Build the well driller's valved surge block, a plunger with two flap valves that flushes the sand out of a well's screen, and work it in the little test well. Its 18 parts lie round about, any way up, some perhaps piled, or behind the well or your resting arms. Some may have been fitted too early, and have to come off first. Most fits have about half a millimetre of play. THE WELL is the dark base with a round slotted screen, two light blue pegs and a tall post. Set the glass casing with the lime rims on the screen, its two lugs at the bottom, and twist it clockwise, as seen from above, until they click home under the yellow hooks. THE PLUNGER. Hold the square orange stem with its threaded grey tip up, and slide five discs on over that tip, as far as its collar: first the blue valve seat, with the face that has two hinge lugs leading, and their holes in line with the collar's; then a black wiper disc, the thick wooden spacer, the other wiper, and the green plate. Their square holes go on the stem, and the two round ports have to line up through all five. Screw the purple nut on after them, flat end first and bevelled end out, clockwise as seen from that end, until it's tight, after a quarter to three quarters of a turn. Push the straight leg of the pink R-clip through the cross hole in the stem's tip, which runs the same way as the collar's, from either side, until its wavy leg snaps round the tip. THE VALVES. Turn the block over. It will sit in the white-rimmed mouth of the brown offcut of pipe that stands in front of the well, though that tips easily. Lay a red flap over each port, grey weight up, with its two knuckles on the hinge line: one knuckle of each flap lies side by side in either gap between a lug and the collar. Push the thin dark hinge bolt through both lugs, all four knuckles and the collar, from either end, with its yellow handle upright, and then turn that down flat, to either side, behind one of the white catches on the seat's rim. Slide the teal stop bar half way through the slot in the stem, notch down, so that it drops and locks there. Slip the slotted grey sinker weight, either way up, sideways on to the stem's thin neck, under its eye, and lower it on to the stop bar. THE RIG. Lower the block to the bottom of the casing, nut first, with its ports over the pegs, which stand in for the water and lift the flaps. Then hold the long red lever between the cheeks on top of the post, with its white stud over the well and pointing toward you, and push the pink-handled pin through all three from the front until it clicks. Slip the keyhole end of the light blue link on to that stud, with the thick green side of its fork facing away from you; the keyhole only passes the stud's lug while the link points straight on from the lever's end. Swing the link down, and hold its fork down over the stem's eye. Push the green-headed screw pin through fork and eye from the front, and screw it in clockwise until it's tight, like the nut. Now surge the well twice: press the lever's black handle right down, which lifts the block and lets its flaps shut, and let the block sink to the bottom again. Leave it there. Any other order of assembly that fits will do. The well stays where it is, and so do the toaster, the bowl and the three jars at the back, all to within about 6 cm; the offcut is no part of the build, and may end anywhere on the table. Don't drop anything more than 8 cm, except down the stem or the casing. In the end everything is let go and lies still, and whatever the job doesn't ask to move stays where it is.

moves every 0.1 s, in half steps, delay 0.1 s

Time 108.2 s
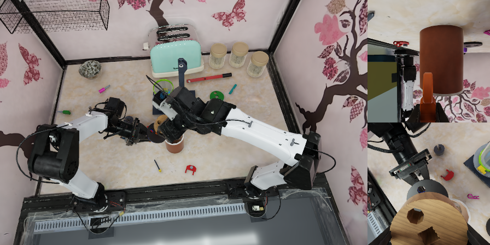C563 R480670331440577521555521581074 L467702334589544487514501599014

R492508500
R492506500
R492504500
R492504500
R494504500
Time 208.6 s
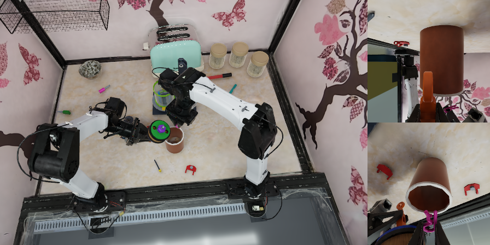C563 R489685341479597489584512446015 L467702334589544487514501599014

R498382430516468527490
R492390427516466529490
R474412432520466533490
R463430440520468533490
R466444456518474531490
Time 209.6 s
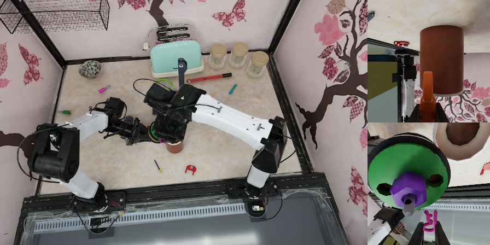C563 R476674320463592489591534478015 L467702334589544487514501599014

R495456488511490521490
R500458496511490519490
R502460502511490519490
R504466508511490517490
R505466510511490515490
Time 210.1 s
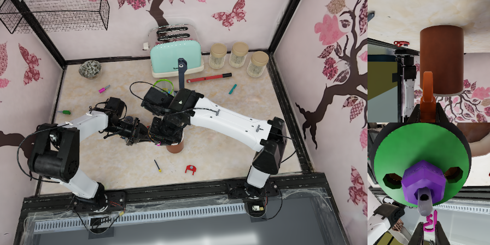C563 R473675319460591488591538483015 L467702334589544487514501599014

R506462508509492515490
R508462506509494513490
R510462505507496512490
R510464507507498512490
R510464507507498510490
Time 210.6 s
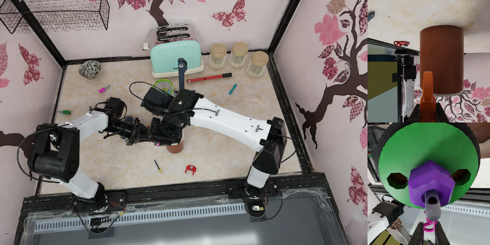C563 R473675319459590488591540486015 L467702334589544487514501599014

R512464507507498510490
R512464505507500510490
R510468503506500508490
R506480500504500506490
R502496500
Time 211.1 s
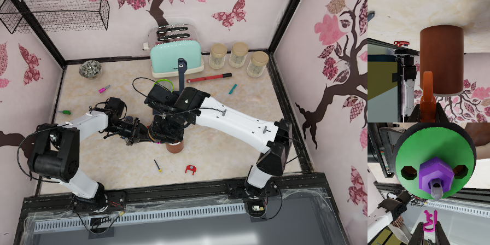C563 R474670319454588490589544488015 L467702334589544487514501599014

R500504502
R498504500
R498504500
R498504500
R498504500
R498504500
R498504500
R498504500
R498504500
R500506508
R499506514
R499506514
R499506516
R499502514
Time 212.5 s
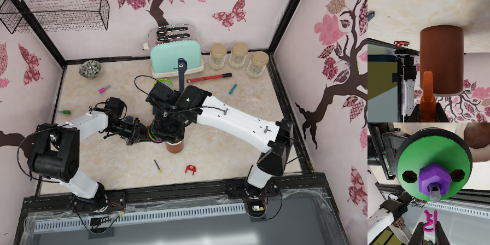C563 R474670321454589491589544487015 L467702334589544487514501599014

R501500516
R501498518
R499496512
R498494506
R496492502
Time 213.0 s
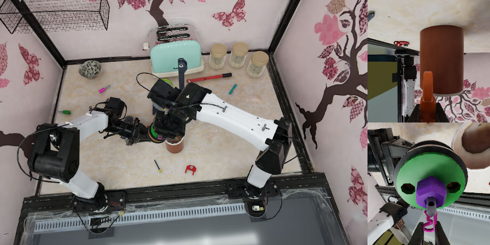C563 R475671324455589491589544487015 L467702334589544487514501599014

R496492500
R498494500
R498494500
R498496500
hold
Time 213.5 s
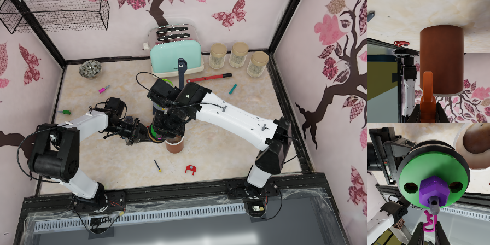C563 R474671324454588491589545488015 L467702334589544487514501599014

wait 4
R498500492
R497500486
R497500484
R499500486
R499502486
